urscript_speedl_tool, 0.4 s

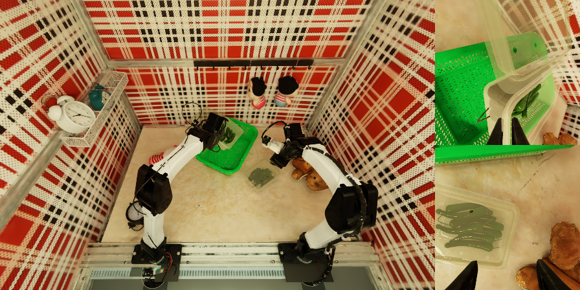R 282 711 494, -16 91 38, 63 -21 75, 65. L -16 659 584, 13 73 67, 63 -58 51, 12. Camera 871, 0 78 63, 100 1 0

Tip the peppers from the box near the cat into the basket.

speedl(in_tool([0.000, 0.001, 0.000, 0.00, 0.00, 0.00]), a=5) # right
rq_move(83) # right
speedl(in_tool([0.000, 0.000, -0.001, -0.01, -0.01, 0.00]), a=5) # left
rq_move(230) # left
